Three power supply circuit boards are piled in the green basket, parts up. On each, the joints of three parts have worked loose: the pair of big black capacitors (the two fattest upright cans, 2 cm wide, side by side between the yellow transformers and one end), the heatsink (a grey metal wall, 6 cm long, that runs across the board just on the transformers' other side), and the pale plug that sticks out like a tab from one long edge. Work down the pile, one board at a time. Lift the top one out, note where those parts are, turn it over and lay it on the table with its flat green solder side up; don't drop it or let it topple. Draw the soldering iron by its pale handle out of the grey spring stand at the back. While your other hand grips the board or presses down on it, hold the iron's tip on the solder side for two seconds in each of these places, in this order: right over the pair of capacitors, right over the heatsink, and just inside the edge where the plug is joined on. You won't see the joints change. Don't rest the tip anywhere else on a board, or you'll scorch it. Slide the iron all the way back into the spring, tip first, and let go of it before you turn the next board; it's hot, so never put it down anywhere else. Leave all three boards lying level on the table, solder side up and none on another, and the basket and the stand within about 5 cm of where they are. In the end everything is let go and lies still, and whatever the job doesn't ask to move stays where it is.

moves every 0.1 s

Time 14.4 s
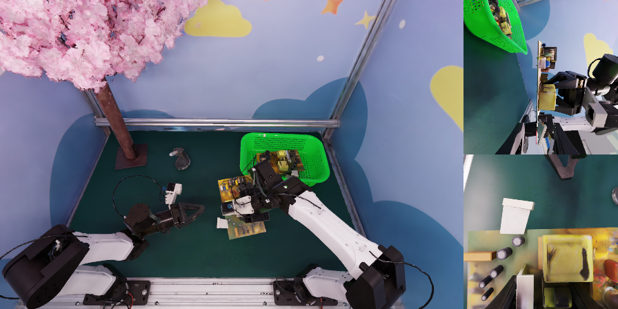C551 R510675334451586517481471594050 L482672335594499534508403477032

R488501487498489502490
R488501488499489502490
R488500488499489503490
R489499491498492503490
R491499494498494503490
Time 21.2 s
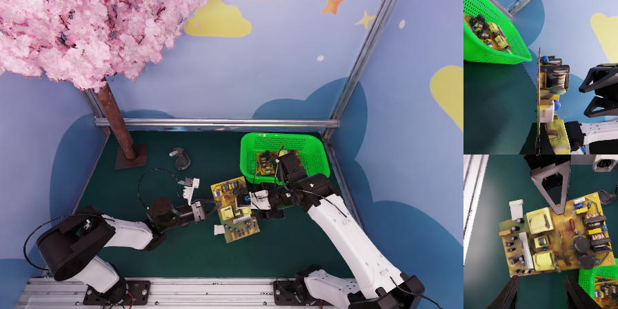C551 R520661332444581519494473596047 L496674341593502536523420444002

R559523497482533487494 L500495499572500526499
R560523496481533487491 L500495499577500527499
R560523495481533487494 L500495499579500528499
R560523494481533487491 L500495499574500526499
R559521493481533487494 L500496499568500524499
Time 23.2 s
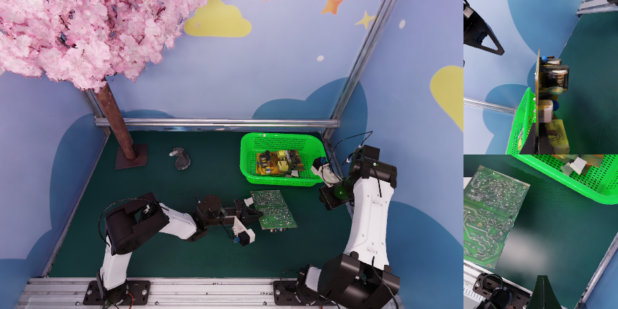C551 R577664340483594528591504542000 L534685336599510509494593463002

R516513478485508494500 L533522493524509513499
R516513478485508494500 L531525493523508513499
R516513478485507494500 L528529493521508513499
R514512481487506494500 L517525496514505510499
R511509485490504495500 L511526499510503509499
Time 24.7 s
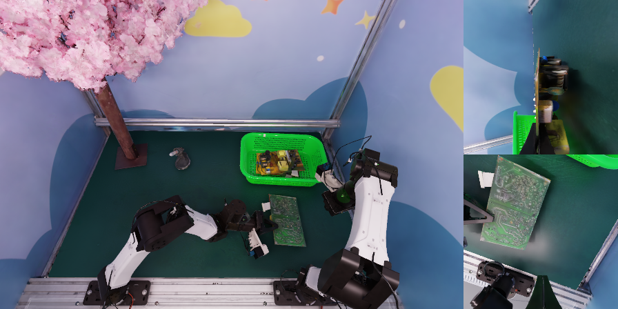C551 R581667334489598516594505534000 L548703333597525500475597499002

L502503501
R499499502 L501503500
R499499502 L501502500
L500502500
L500502500
L500502500
L500502500
L500502500
L500502500
L500502500
L500502500
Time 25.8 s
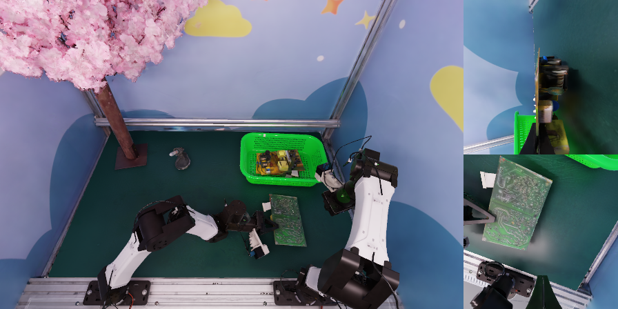C551 R581667334489598516594505535000 L548703333597524501476597500002

L500502500
L500502500
L500502500499500501540
L500502500499500501540
L499504500499500502539
L497507499498500502515
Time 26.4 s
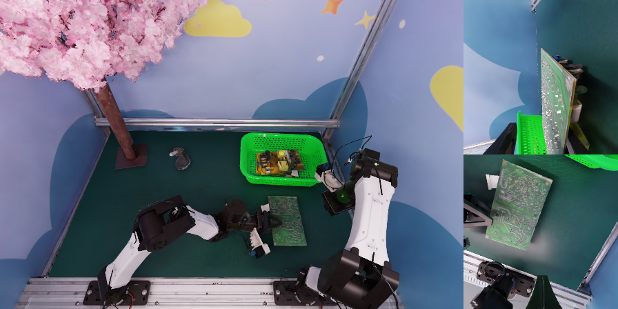C551 R581667334489598516594505535000 L549702334598522501478598500051

L497507499498500503507
L497507499498500503500
L497507499
L497506499
L490504499
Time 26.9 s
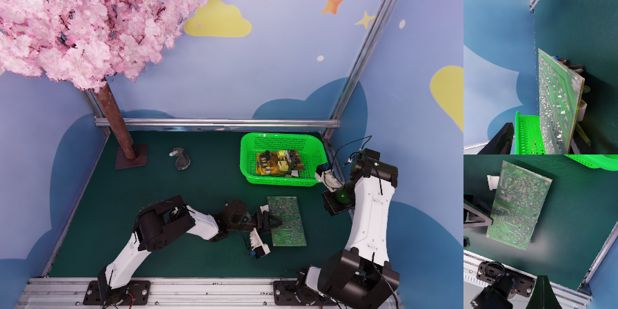C551 R581667334489598516594505535000 L549703333597523501477597500055

L483502499
R499504500501498502500 L470500499499499501509
R497508501502496504500 L462490501499499498509
R494517502505491508500 L461473510496494493505
R492523504508487511500 L464462517493489490500
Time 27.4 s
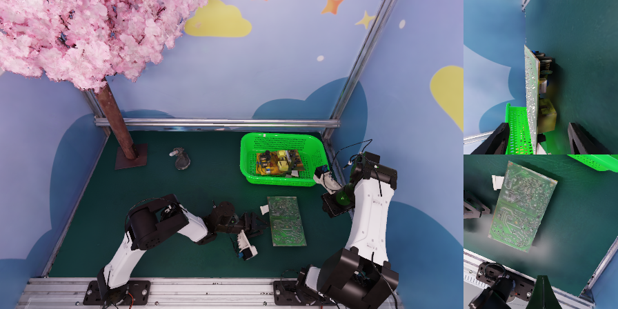C551 R580671334483597517592509539000 L536706333596527504474596493063

R490526506510484513500 L468457520490485488500
R489525509512482514500 L469457521487482488500
R491516509510486510500 L478467517490486490500
R491517509511486511500 L476469520489485491500
R490521509511485512500 L473470522487483491500
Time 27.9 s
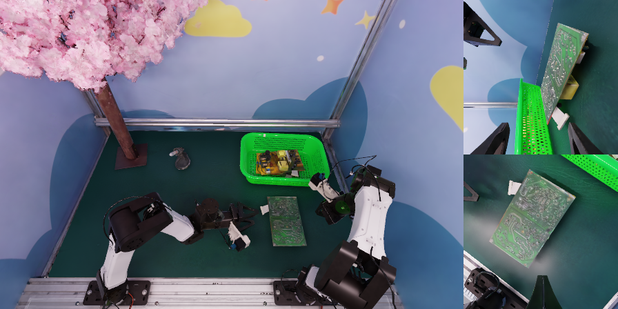C551 R576679335467591524582516555000 L526695339597518517486596477063

R492519506507488511500 L476476518489485493500
R491520507508487512500 L475472520489484491500
R491520508510486512500 L472472522487482491500
R492518504507489511500 L475479518489485493500
R491519504508487512500 L473475520488484492500
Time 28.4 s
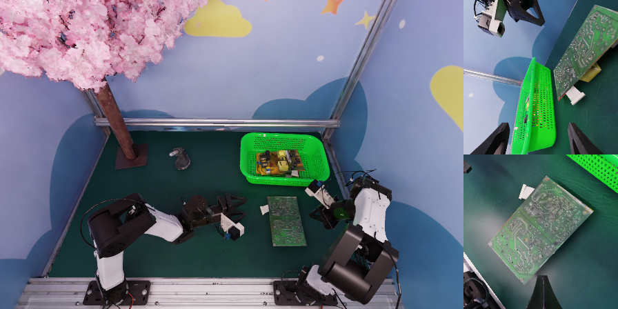C551 R574687337451584525570521568000 L518686346594512533501593463063

R490520505510486513500 L470476521486483492500
R490517503508489511500 L474483517488486494500
R491515502506490510500 L471482520486484494500
R493510503507492508500 L469483521484482494500
R494508502504494507500 L473490516486485496500
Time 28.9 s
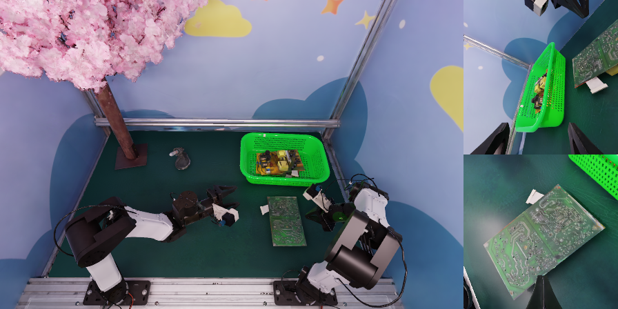C551 R571692338440576525559520578000 L509676352588509548517586452063

R495506499502497506500 L470489518486484495500
R496502498500499505500 L467492520484482495500
R496502497499500504500 L461492523481479494500
R496502497498500504500 L458489525480478492500
R496502497498500504500 L458493525480478492500
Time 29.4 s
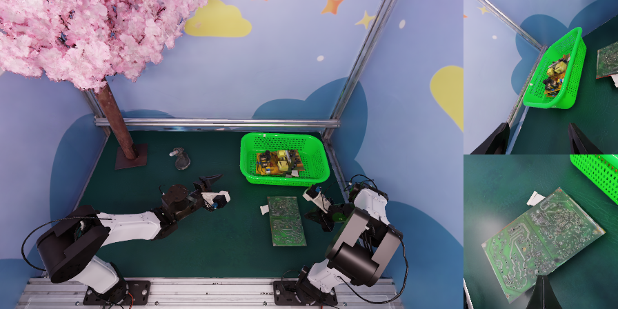C551 R571693339439575526556519580000 L498669359577510563537574444063

R497502497498500504500 L458498525479477492500
R497501497498501503500 L459501524479477492500
R497500497498501502500 L459499524479477492500
R498499497 L459497525480477491494
R499499498 L459497525481477490494
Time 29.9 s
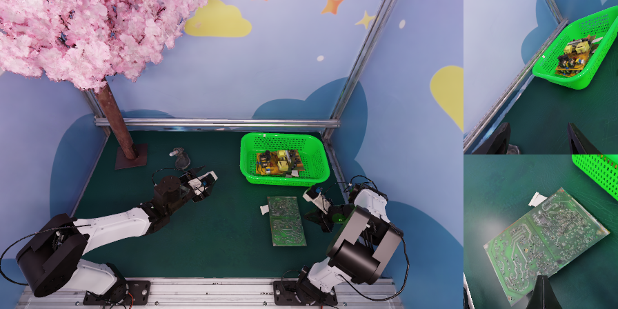C551 R570694338437573525556521580000 L483668368559521578559555441060

L459501524481477490493
L460505523481477491500
L459506522481477491494
L459506521482477490500
L459507521482478490495
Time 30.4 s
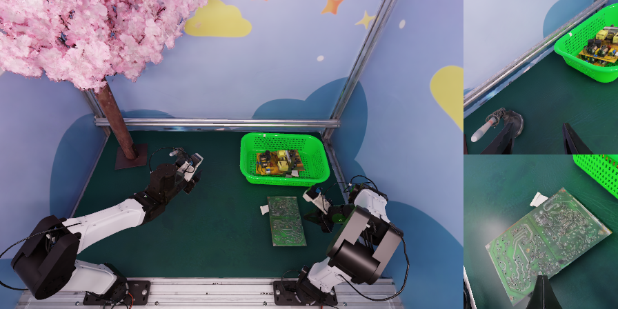C551 R570693338436573524556522580000 L470670378540534585579534450051

L459509520482478490500
L460510520482478491494
L461515519481478492500
L461519519480478492495
L463519516480479493500
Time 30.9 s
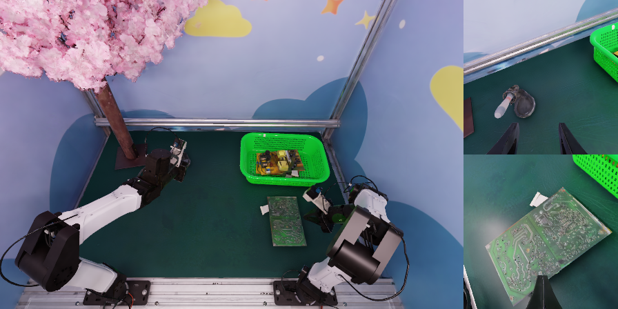C551 R570693338436573524556523580000 L456671387522547585594514468043

L471516510484484495500
L475513507486486496500
L478512506488488496500
L478511507489488497500
L480510506491490498500
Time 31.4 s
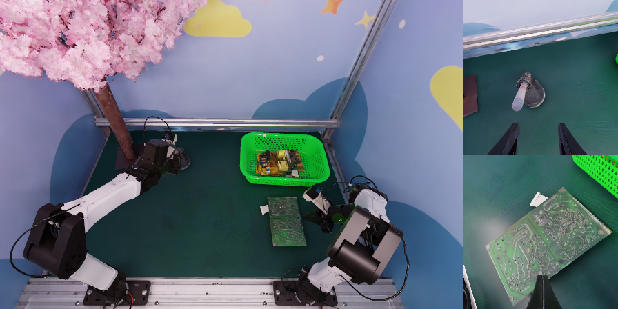C551 R570693338436573524556523579000 L448674391513558580598503482042

L484508504492492498500
L486507503493493499494
L487505504494493499494
L487505504494494499500
L486505504494494499500
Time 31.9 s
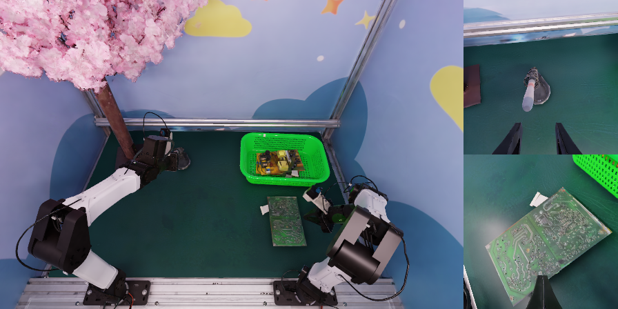C551 R570693338436573524556523579000 L445675393508563577599499490037

L488505503495495500500
L492505501496497500500
L495504500497498501500
L495503500497499501500
L495502500
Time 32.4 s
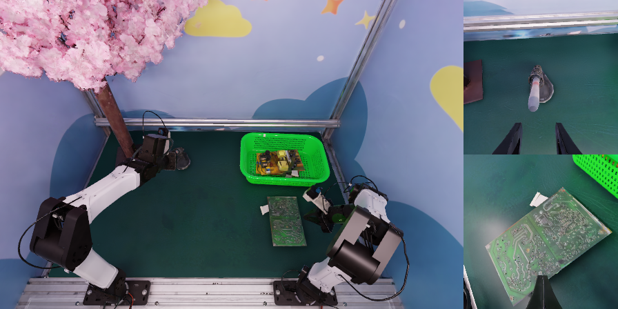C551 R570693338436573524556522579000 L443676393507565576600498493037

L496502500
L497501500
L498501500
hold
hold
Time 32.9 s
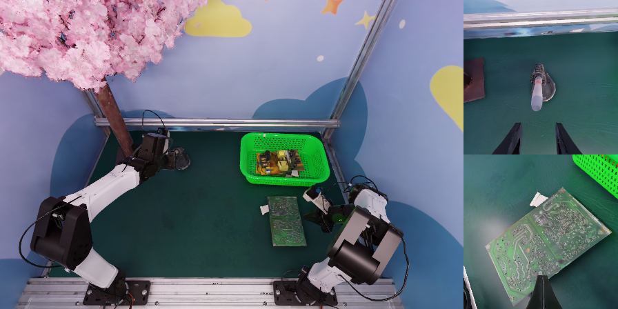C551 R570693338436573525556522579000 L442677393506566575600499493037

hold
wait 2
R498507502 L500504505
R495513504 L499509510501501500500
R491524506 L499516518502502500500
R487532507 L500519525503503500500
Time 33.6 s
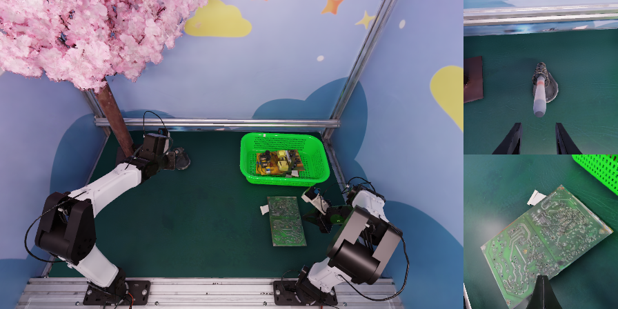C551 R569697338437574525557522579000 L441681396505568573600499494037

R490527507 L502512520503503500500
R494524508 L504509520504503499500
R496521508501500500500 L506502520505503499500
R494522506 L506502522505502499500
R494518504 L504503517504501500500
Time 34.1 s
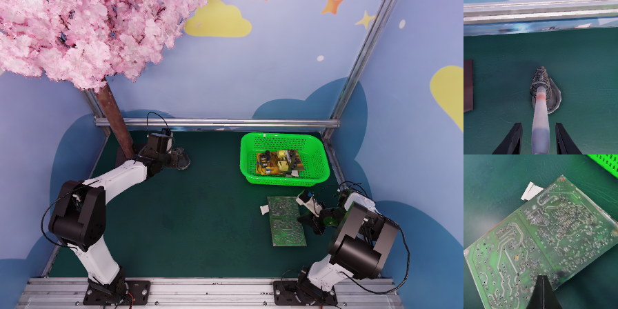C551 R567704340438575525557521579000 L442687403507568573600499492037

R496515502499499500500 L503503514503501500500
R497512501 L502501512503501500500
R497511499498499500500 L502500512503501500500
R497512497497499500500 L502501511503501500500
R497513496496498500500 L502502511503501500500
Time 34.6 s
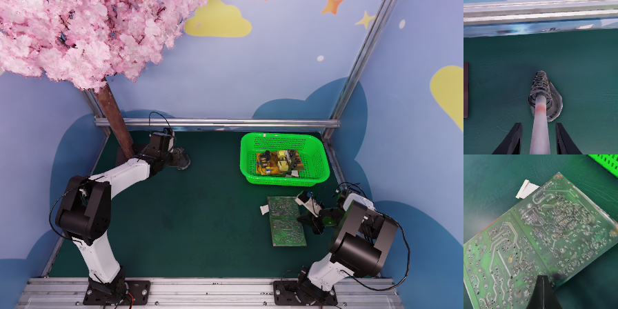C551 R567706341439575526558520579000 L442690406506567574600499492037

R498513495496498499500 L502503511
R498513495496498499500 L502502510
R498511496497498499500 L502500507
R497510496497498499500 L502497505
R496510496497498500500 L502496504
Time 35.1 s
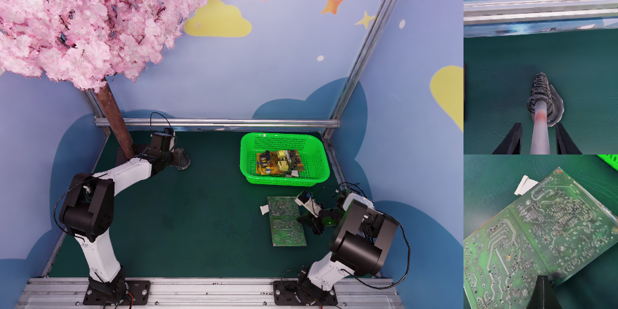C551 R568707341440576525558520579000 L442691408506567574600499492037

R496510496497499500500 L502496504
R496509496 L502497504
R497508496 L502498503
R497508496 L501499502
R498508496
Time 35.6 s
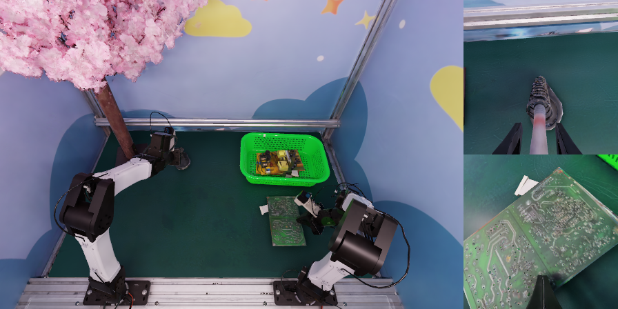C551 R567707341439575525557521579000 L443691409507565575600499492037

R499508496
R500508496497499499500
R500508495497499498500
R500508495497499498500
R501507495497499498500
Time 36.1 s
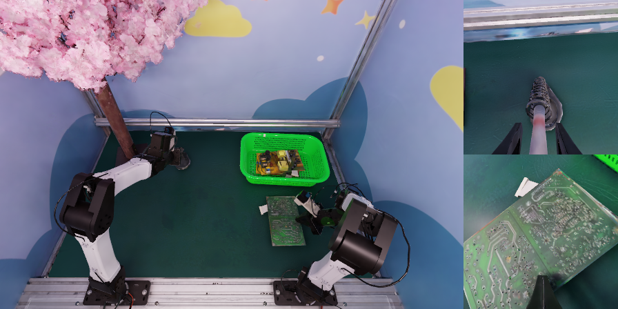C551 R566707341438574525557521579000 L443690409507565575600499491037

R501507495498499498500
R501507495498499498500
R501507495498499498500 L500501499499500500464
R501507495497498498500 L500501499499500500464
R502507495497498498500 L500501499499500500486
R502507495497499498500 L500500499500500500488
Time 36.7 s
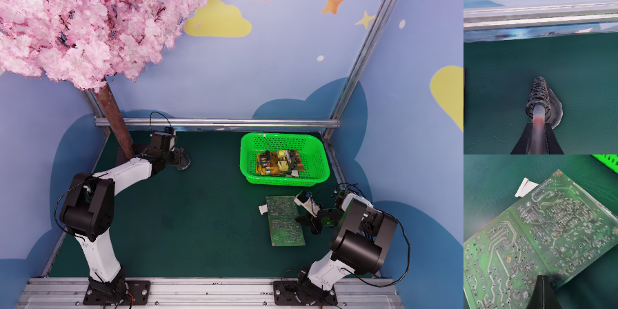C551 R566707341437574525557521579000 L443690409507565575600499491014

R502507495497499497500 L500501499500500500488
R502507495497499497500 L500501499500500500488
R502507495497498497500 L499496493
R502507495497498497500 L499490487
R502507495497498497500 L498480475
R502507495497498497500 L497471463
R502507495497499497500 L496463456
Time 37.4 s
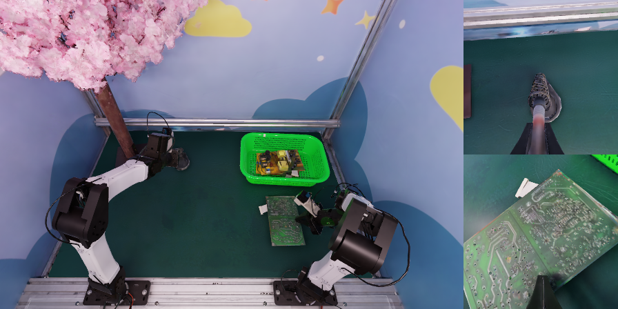C551 R566707341437574525557522579000 L441686404507566575600499491014

R502507495497499497500 L496460456
R502507495497498497500 L497464456
R502507495497498497500 L496466456
R502507495497498497500 L498468457500500501490
R502507495497499497500 L499471457500501502490
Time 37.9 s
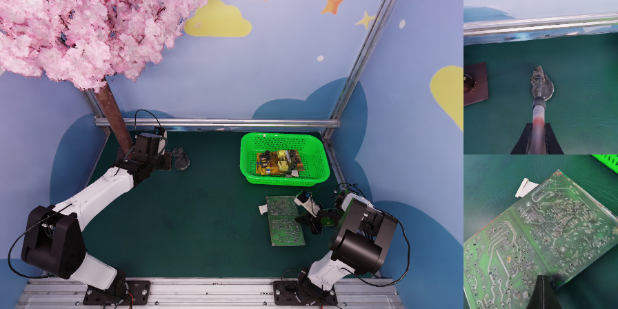C551 R566707341437574525557522579000 L441671389509564576599499489014

R502507495497499497500 L510476461501507505490
R502507495497498497500 L519482464503512509490
R502507495497498497500 L526485468504516512490
R502507495497498497500 L528485469505518514490
R502507495497499497500 L527482471507519514490
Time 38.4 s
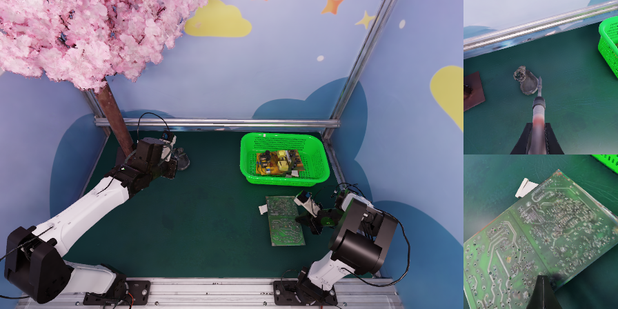C551 R566707341437574525557522579000 L452663378518562576595509470014

R502507495497499497500 L527479472508519514490
R502507495497498497500 L526477473509520514490
R502507495497498497500 L527477473509520514490
R502507495497498497500 L527473475510520514490
R502507495497499497500 L528469475511520513490
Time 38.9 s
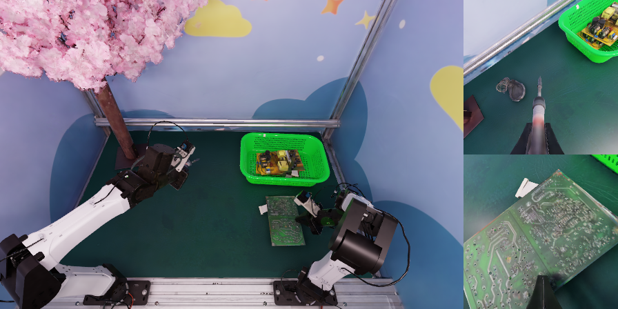C551 R566707341437574525557522579000 L465658368530561574580527446014

R502507495497499497500 L528467476511520512490
R502507495497498497500 L528468475511520512490
R502507495497498497500 L528471475511520512490
R502507495497498497500 L527474474511520512490
R502507495497498497500 L527480475510520512490
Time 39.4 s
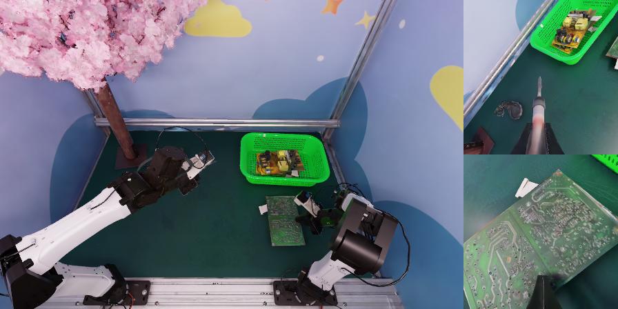C551 R566707341437574525557522579000 L478649358542558570557543430014

R502507495497499497500 L528483476510520513490
R502507495497499497500 L529487476510520513490
R502507495497498497500 L531491477510521513490
R502507495497498497500 L530495477509521513490
R502507495497498497500 L531496477509521513490
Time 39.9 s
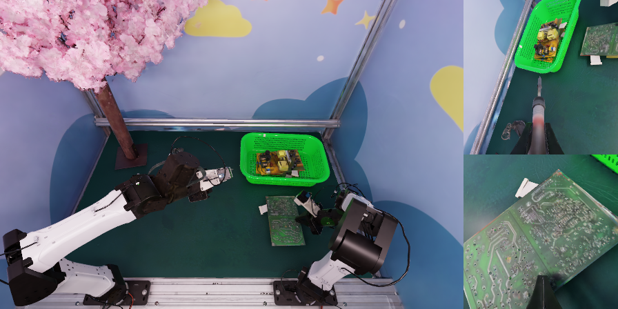C551 R566707341437574525557522579000 L491646349551559563528558423014

R502507495497499497500 L532498476509521512490
R502507495497499497500 L533500475509522512490
R502507495497498497500 L533504474509522512490
R502507495497498497500 L534505474509523512490
R502507495497498497500 L534507474509523512490
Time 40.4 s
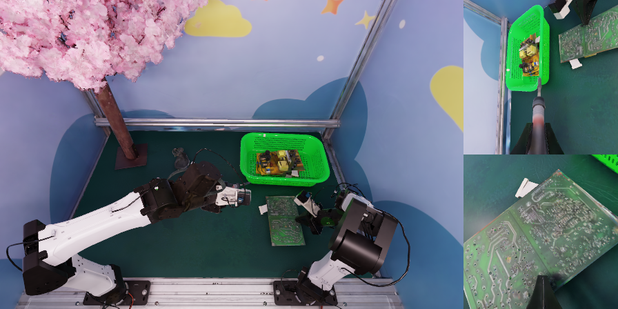C551 R566707341437574525557522579000 L504649340558562553495567426014

R502507495497499497500 L534508474509523511490
R502507495497499497500 L534509474509523511490
R502507495497498497500 L535509473509524511490
R502507495497498497500 L535509473509524511490
R502507495497498497500 L535509473509524511490
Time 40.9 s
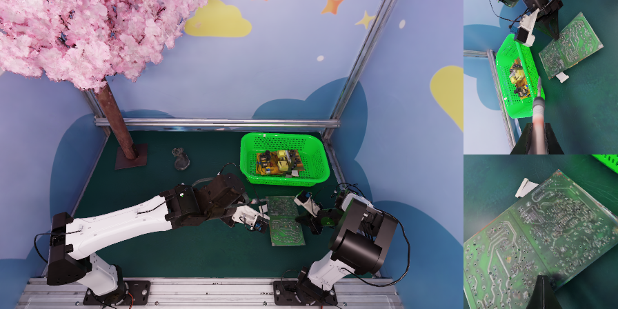C551 R566707341437574525557522579000 L519655331561567542464570439014

R502507495497499497500 L534511472508524511490
R502507495497499497500 L534511472508524512490
R502507495497498497500 L532513473507523511490
R502507495497498497500 L530515474507522511490
R502507495497498497500 L526520479506519510490
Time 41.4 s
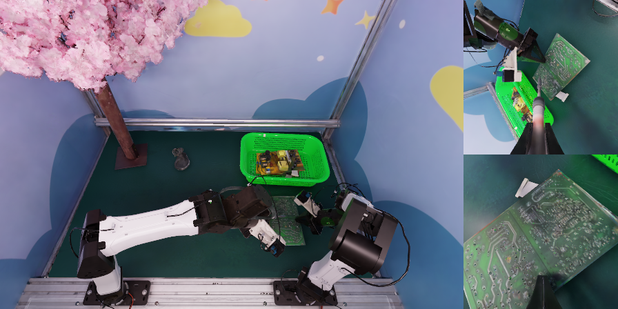C551 R566707341437574525557522579000 L533661323561573531439568459014

R502507495497499497500 L523523483505515508490
R502507495497499497500 L515517488503511505490
R502507495497498497500 L512516493501507503490
R502507495497498497500 L511511496501505500490
R502507495497498497500 L512510497500503498490
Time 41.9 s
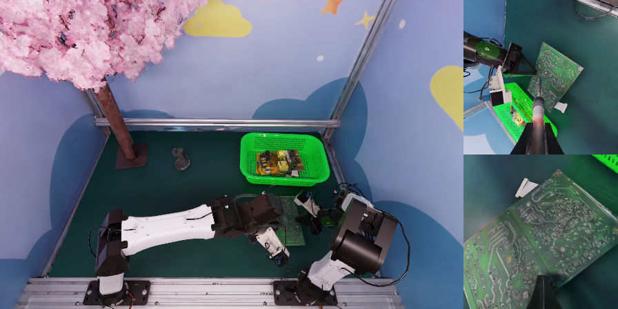C551 R566707341437574525557522579000 L538670321558577527430564468014

R502507495497499497500 L512510497500502498490
R502507495497499497500 L510510497
R502507495497498497500 L508511497
R502507495497498497500 L507511496
R502507495497498497500 L506511496
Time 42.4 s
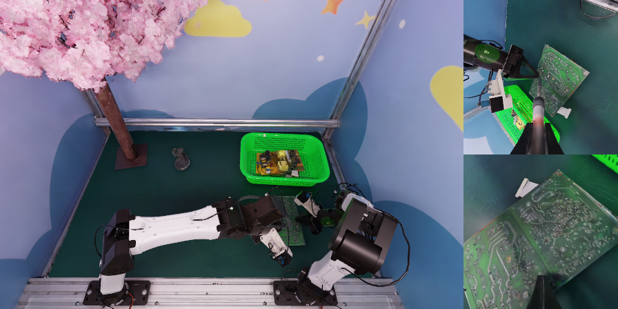C551 R566707341437574525557522579000 L541672322559576527431565469014

R502507495497498497500 L505512496
R502507495497499497500 L505513496
R502507495497499497500 L503511496
R502507495497498497500 L502509495
R502507495497498497500 L501507495
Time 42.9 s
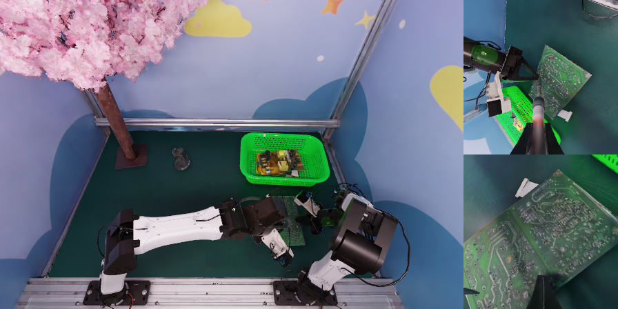C551 R566707341437574525557522579000 L542674322559576527431565469014

R502507495497498497500 L501506495
R502507495497499497500 L500506495
R502507495497499497500 L500506495
R502507495497498497500 L500506495
R502507495497498497500 L501502496
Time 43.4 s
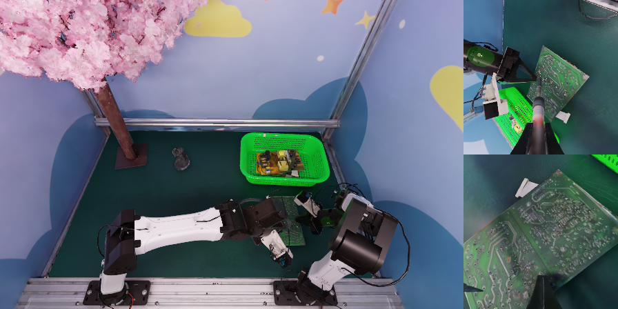C551 R566707341437574525557522579000 L542676321559576527430565469014

R502507495497498497500 L501500497
R502507495497499497500
R502507495497499497500
R502507495497498497500
R502507495497498497500
R502507495497498497500 L503505500500500501490
R502507495497499497500 L507509500499500502490
R502507495497499497500 L508510500
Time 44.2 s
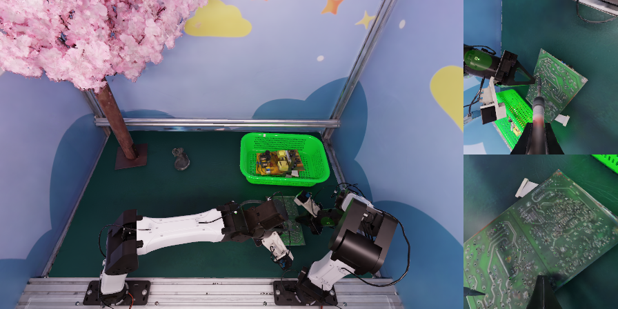C551 R566707341437574525557522579000 L543678321558577526429564469014

R502507495497498497500 L507509501499500502490
R502507495497498497500 L505504501499500501490
R502507495497498497500 L505500501
R502507495497499497500 L505500502499500501490
R502507495497499497500 L504500502
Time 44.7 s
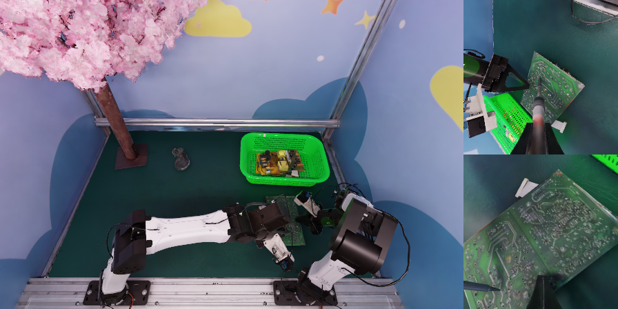C551 R566707341437574525557522579000 L545682321557579524428562469014

R502507495497498497500 L503501502
R502507495497498497500 L499504501499500502490
R502507495497498497500 L499504501
R502507495497499497500 L499503501
R502507495497499497500 L499503500
R502507495497498497500 L499503500
R502507495497498497500 L499503500
R502507495497498497500 L499503501
R502507495497499497500 L499503500
R502507495497499497500 L498503500
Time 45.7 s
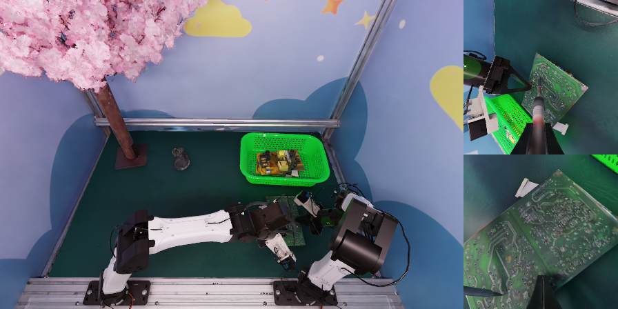C551 R566707341437574525557522579000 L546682321557579524428562469014

R502507495497498497500 L497503499
R502507495497498497500 L497503499
R502507495497498497500 L497503499
R502507495497499497500 L497503499
R502507495497499497500 L497503499
R502507495497498497500 L498503499
R502507495497498497500 L498503499
R502507495497498497500 L498503499
R502507495497499497500 L498503500
R502507495497499497500 L498503500
R502507495497498497500 L499503500
R502507495497498497500 L499502499
R502507495497498497500 L499502499
R502507495497499497500 L499502500
R502507495497499497500 L499502500
R502507495497498497500 L499502500
R502507495497498497500 L499502500
R502507495497498497500 L499502500
R502507495497499497500 L499502500
R502507495497499497500 L499502499
R502507495497498497500 L499502499
R502507495497498497500 L499502500
R502507495497498497500 L498488499501500498490
R502507495497499497500 L496474498502500495490
R502507495497499497500 L494462499503500493490
R502507495497498497500 L491450501504499490490
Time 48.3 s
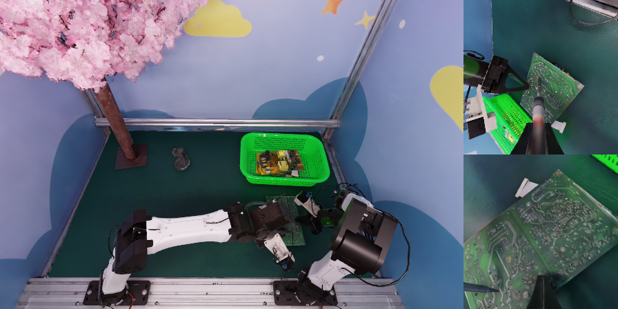C551 R566707341437574525557522579000 L544682320555580524427560468014

R502507495497498497500 L490449514504499490490
R502507495497498497500 L493448527505500488490
R502507495497499497500 L496454541505500488490
R502507495497499497500 L497459546506499488490
R502507495497498497500 L501461541506500488490
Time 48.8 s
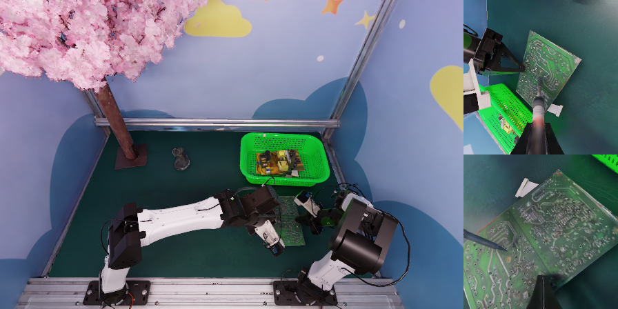C551 R566707341437574525557522579000 L537680330553581523426558466014

R502507495497498497500 L507461526506502488490
R502507495497498497500 L511464520506502489490
R502507495497499497500 L513467519506502489490
R502507495497499497500 L512471521506501490490
R502507495497498497500 L511476522505500491490
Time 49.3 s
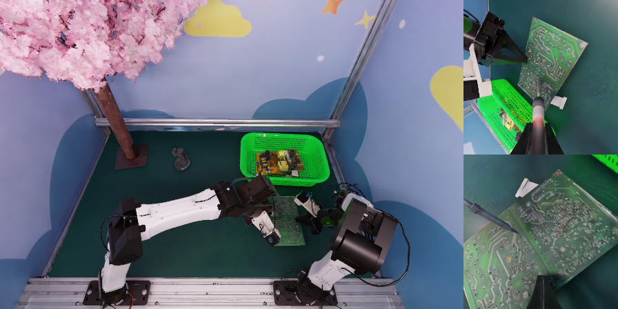C551 R566707341437574525557522579000 L535679336554581522426559467014

R502507495497498497500 L512477521505500491490
R502507495497498497500 L513475517506501491490
R502507495497499497500 L514474515506501491490
R502507495497499497500 L514474514506500491490
R502507495497498497500 L514476514506500491490
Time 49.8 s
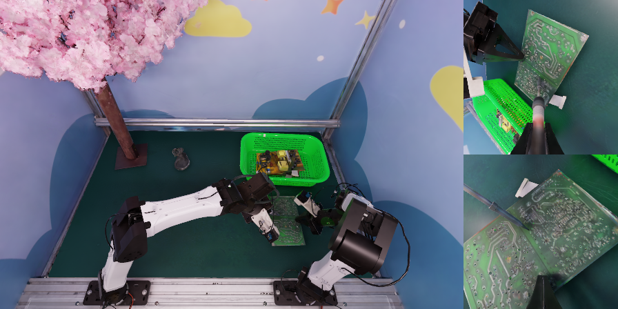C551 R566707341437574525557522579000 L535681338553582521425557467014

R502507495497498497500 L513478514506500491490
R502507495497498497500 L513477514506500491490
R502507495497499497500 L513477514505499491490
R502507495497499497500 L513476513505499491490
R502507495497498497500 L512476513505499492490
